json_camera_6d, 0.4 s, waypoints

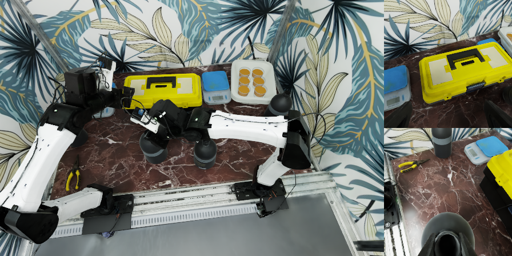R -152 22 712, -70 14 70, 31 -82 47, 25. L -251 -136 704, 22 -44 87, 97 21 -14, 86. Camera 852, -2 -51 -86
{"right": {"position": [-0.152, 0.022, 0.712], "rotation": [-0.639, -0.550, -0.537, 0.310, -0.824, 0.475], "gripper": 0.025}, "left": {"position": [-0.251, -0.136, 0.704], "rotation": [0.114, -0.872, -0.477, 0.968, 0.205, -0.144], "gripper": 0.086}}

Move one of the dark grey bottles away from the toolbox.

{"right": {"position": [-0.240, 0.038, 0.714], "rotation": [-0.646, -0.548, -0.531, 0.301, -0.822, 0.483], "gripper": 0.005}, "left": {"position": [-0.261, -0.187, 0.678], "rotation": [0.119, -0.933, -0.339, 0.977, 0.171, -0.125], "gripper": 0.086}}
